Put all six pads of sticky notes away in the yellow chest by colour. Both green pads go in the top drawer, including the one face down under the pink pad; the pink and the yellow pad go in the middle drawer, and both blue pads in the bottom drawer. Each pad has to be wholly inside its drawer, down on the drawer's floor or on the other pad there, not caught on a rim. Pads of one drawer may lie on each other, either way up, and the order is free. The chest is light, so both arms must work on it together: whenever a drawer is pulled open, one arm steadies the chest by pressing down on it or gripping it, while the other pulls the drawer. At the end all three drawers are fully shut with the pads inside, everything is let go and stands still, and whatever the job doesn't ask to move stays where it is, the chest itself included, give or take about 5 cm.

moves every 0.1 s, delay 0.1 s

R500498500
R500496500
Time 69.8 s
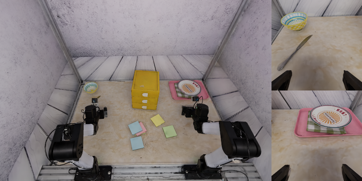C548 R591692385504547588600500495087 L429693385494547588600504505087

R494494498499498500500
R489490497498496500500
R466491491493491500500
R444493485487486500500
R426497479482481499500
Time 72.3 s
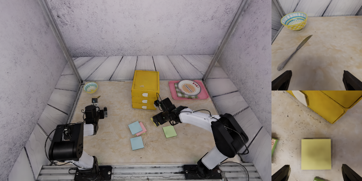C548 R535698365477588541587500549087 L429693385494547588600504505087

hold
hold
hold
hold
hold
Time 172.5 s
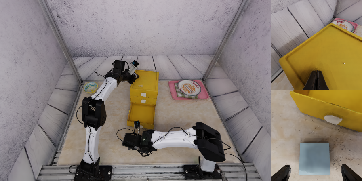C548 R497697327488586550598503518085 L501655425571548552559502419000

R501507499 L500511500497500501500
R501506500 L500511500497500501500
R501504500 L500511500497500501500
L500511500497500501500
L500511500497500501500
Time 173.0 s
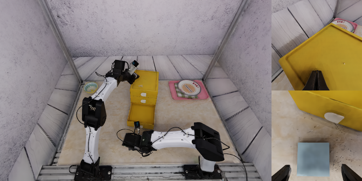C548 R498698327489587549598502519085 L501655425571548552559502419000

L500511500497500501500
L499511500497500501500
R496508502501501501500 L499511500497500501500
R491516503 L500511500497500501500
R491523503501501500500 L500511500497500501500
R494525503501501498500 L500511500497500501500
R496519502 L500511500497500501500
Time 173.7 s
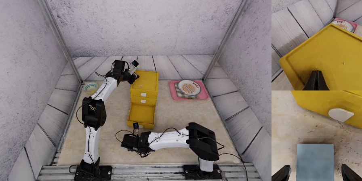C548 R496705328490587548598500519085 L501655425571548552559502419000

R497514502501501499500 L500511499497500501500
R498509502 L500511500497500501500
R499507502501501499500 L500511500497500501500
R500505501 L500511500497500501500
R500504501 L500511500497500501500
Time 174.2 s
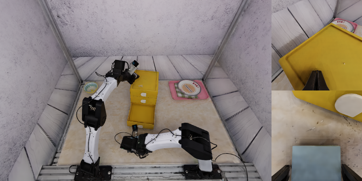C548 R496710328492587548598498519085 L501655425571548552559502419000

R500502501 L500511500497500501500
L500511500497500501500
L500511500497500501500
L500511500497500501500
L500511500497500501500
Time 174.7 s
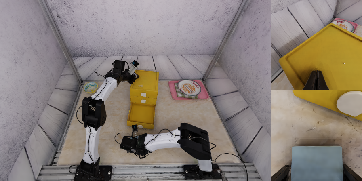C548 R495711328492587548598498519085 L501655425571548552559502419000

L500511500497500501500
L500511500497500501500
L500511500497500501500
L500511500497500501500
L500511500497500501500
L500511500497500501500
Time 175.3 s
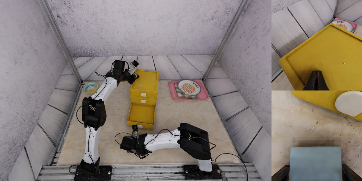C548 R496711328493587549598498519085 L501655425571548552559502419000

L500511500497500501500
L500511500497500501500
R500500500499500500469 L500511500497500501500
R500500500499500499469 L500511500497500501500
R500500500499499499482 L500511500497500501500
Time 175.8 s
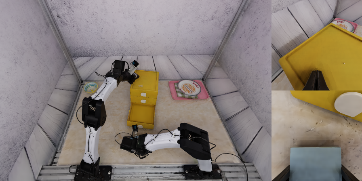C548 R496711328493587549598498518073 L501655425571548552559502419000

R500500499499499499482 L500511500497500501500
R495492501500499502482 L500511500497500501500
R490485502501499504490 L500511500497500501500
R491468500501500504490 L500511500497500501500
R492452498501500504490 L500511500497500501500
R495434506501503504490 L500511500497500501500
R500421515501507504490 L500511500497500501500
R511422539501512502490 L500511500497500501500
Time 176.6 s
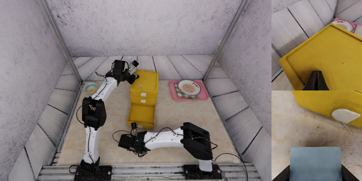C548 R493699329493587549599498517073 L501655425571548552559502419000

R524431559500516499490 L500511500497500501500
R535452578500519496490 L500511500497500501500
R536470583499518495490 L500511500497500501500
R526495581499514496490 L500511500497500501500
R517512579499512498490 L500511500497500501500
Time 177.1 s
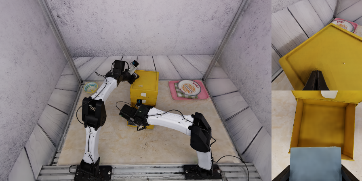C548 R501681360505586551599500489073 L501655425571548552559502419000

R506519558500507501490 L500511500497500501500
R497518540502503504490 L500511500497500501500
R493519518502499504490 L500511500497500501500
R488523507502497505490 L500511500497500501500
R492530501501497503490 L500511500497500501500
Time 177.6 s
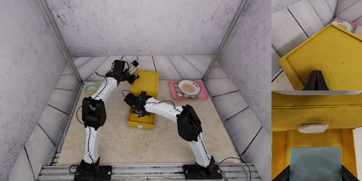C548 R506691376512586549598498480073 L501655425571548552559502419000

R494533500500498502490 L500511500497500501500
R494529501500498502490 L500511500497500501500
R493524501500498502490 L500511500497500501500
R493518501500498503490 L500511500497500501500
R494514501500498502490 L500511500497500501500
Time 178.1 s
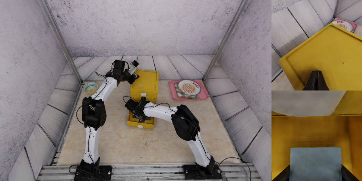C548 R507705375514587547598495480073 L501655425571548552559502419000

R495509500500498502490 L500511500497500501500
R495505500500498502490 L500511500497500501500
R495502500500498502490 L500511500497500501500
R495500501500498502490 L500511500497500501500
R495500500 L500511500497500501500
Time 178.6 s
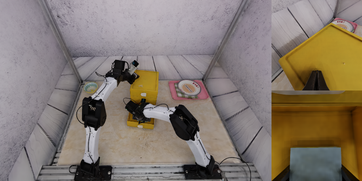C548 R508707375514587547598496480073 L501655425571548552559502419000

R495500500 L500511500497500501500
R496500500 L499511500497500501500
R496500500 L499511500497500501500
R497500500 L500511500497500501500
L501511499497500501500
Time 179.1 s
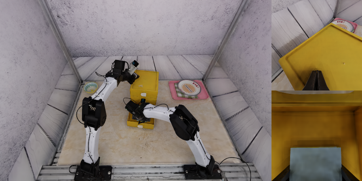C548 R507707375512587547598497481073 L501655425571548552559502419000

L500511500497500501500
L500511500497500501500
L499511500497500501500
L500511500497500501500
R500500500500500500514 L500511500497500501500
R500499500500500500511 L500511500497500501500
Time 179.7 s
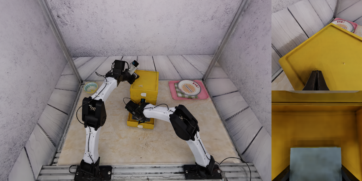C548 R506707375512587547598497482074 L501655425571548552559502419000

R500500500500500500509 L500511500497500501500
L500511500497500501500
R497491502502500502500 L500511500497500501500
R494483505503500504500 L500511500497500501500
R493463505503500504500 L500511500497500501500
R494444505503500504500 L500511500497500501500
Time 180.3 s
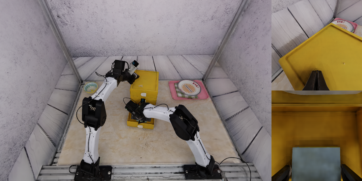C548 R506707376511587548598497482084 L501655425571548552559502419000

R498434502502500502500 L500511500497500501500
R507434496500501499500 L500511500497500501500
R512437482513506497500 L500511500497500501500
R511427480532513498500 L500511500497500501500
R499432458545511501500 L500511500497500501500
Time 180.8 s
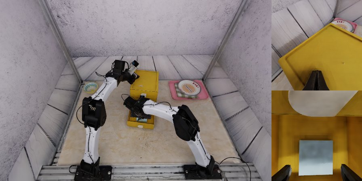C548 R506692372515585550598494481084 L501655425571548552558501419000

R488454435545507502500 L500511500497500501500
R484490435540503500491 L500511500497500501500
R484512447537502500491 L500511500497500501500
R492525473531502500489 L500511500497500501500
R496534492527502499494 L500511500497500501500
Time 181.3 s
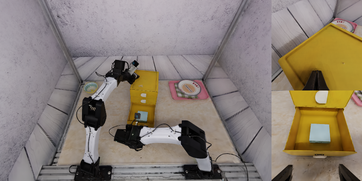C548 R497690344513555583599498487073 L501655425571548552558501419000

R506529512521504498493 L500511500497500501500
R512519523516504499500 L500511500497500501500
R508502539512503502500 L499511500497500501500
R502492551509500502500 L500511500497500501500
R503488564507500502500 L500511500497500501500
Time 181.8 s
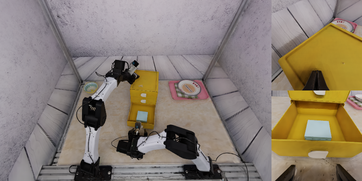C548 R501702351516543589599496484066 L501655425571548552558501419000

R506486569506499501500 L500511500497500501500
R511486571505500501500 L500511500497500501500
R514488573504501501500 L500511500497500501500
R512490569503500501500 L500511500497500501500
R508494565 L500511500497500501500
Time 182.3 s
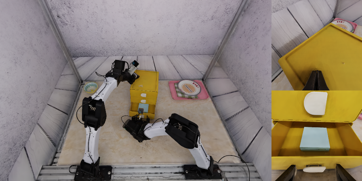C548 R508700377519540590598496481066 L501655425571548552558501419000

R502495553502498501500 L500511500497500501500
R497493543502497502500 L500511500497500501500
R495492529502497503500 L500511500497500501500
R494493520502498503500 L500511500497500501500
R494493513502499503500 L500511500497500501500
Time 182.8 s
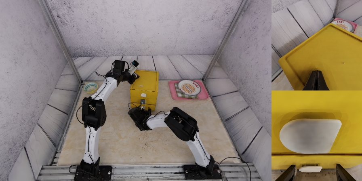C548 R510701391519540590598494482066 L501655425571548552558501419000

R495494510502500503500 L500511500497500501500
R497494509502500503500 L500511500497500501500
R498494508502500503500 L500511500497500501500
R498494508502500503500 L500511500497500501500
R498495508502500504500 L500511500497500501500
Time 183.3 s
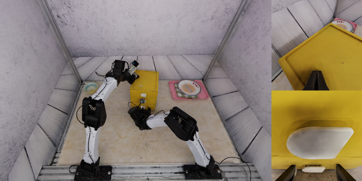C548 R509701392518540590598494483066 L501655425571548552558501419000

R498495507502501503500 L500511500497500501500
R498496506502501503500 L500511500497500501500
R498495506502501503500 L500511500497500501500
R499495505502500503500 L500511500497500501500
R498494501502500503500 L500505500497500501500
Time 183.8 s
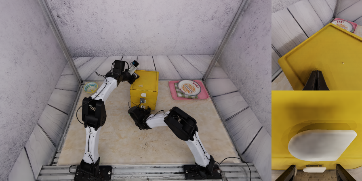C548 R509701393518540590598494483066 L501655425571548552558501419000

R498493497502500503500 L500498500497500501500
R496490486502501503505 L500484500497500501500
R494487476502501503505 L501470503
R493484463501501502509 L496458497502500500517
R494480451501501501506 L490445490506501499517
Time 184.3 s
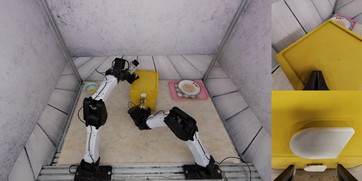C548 R508701390517540590598497483073 L500655423568557546559494420004

R496477446501501500509 L479441476509501497540
R500477447501502500506 L468437466512501497532
R505481455501504499506 L465437468514500496531
R509485460501504498500 L469440481517500496515
R511488470501504497500 L486445497519502495507
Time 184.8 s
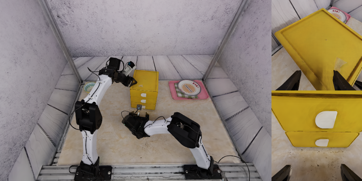C548 R502695374514540591599499485084 L490650409566562543562489422060

R512488476501504497500 L499453503519504495500
R512489484502504497500 L504454506519505494500
R511488488502503498500 L504453507519504494500
R509487491503502498500 L504449508520504494500
R507487491503501498500 L504447509520504494500
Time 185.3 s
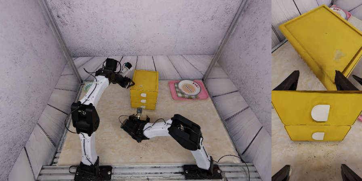C548 R503695370516541590599498483084 L489651407566563542561488422060

R507486491503501499500 L503449509520503494500
R507487491502501499500 L502455510518502495500
R506489493 L501467510514501496500
R505494495 L502482510509500498500
R504501497 L501496508504500499500
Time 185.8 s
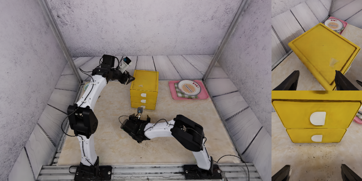C548 R504691368517538591598499482084 L489637409570551549558499419060

R503504498 L501504505
R501503499 L500507503
L500508502
L500508502
L500509501
